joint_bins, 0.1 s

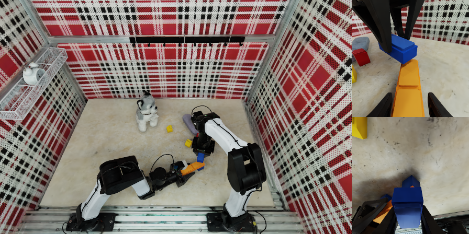R joints 21 101 80 -74 -3 35, 279 -194 101, -11 2 -99, -26 -97 1, 31. L joints -63 128 41 80 1 1, 225 -139 47, 44 -89 -14, -90 -44 0, 51. Camera -119 -73 887, 63 1 -78, 0 -100 -1

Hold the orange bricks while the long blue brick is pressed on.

129 125 125 129 126 143 0 128 128 128 128 128 128 135
